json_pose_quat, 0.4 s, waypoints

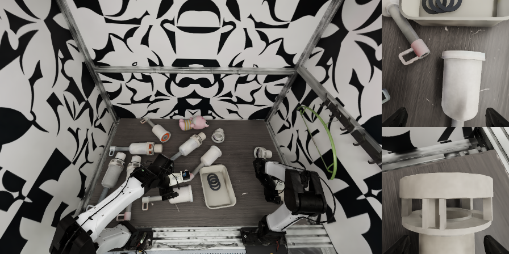R 178 -433 31, -29 -62 -73, -94 31 10, 79. L 201 105 132, 17 -45 -88, -98 -17 -10, 82. Camera -91 66 900, 65 -5 -76, -3 -100 4
{"right": {"position": [0.178, -0.433, 0.031], "rotation": [0.322, 0.560, -0.743, 0.173], "gripper": 0.079}, "left": {"position": [0.201, 0.105, 0.132], "rotation": [0.119, 0.732, -0.634, 0.219], "gripper": 0.082}}

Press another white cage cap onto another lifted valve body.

{"right": {"rotation": [0.322, 0.560, -0.744, 0.174], "gripper": 0.080}, "left": {"position": [0.175, 0.103, 0.106], "rotation": [0.137, 0.708, -0.659, 0.212]}}
